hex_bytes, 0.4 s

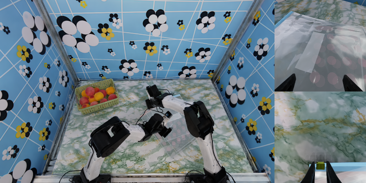R 87 856 594, -18 85 50, 94 0 34, 19. L 179 836 422, 68 55 49, 58 -1 -81, 82. Camera 884, -1 77 64, 100 1 0

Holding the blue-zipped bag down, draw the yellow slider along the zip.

8087FE804800800800E927FD7F18098168028091A3
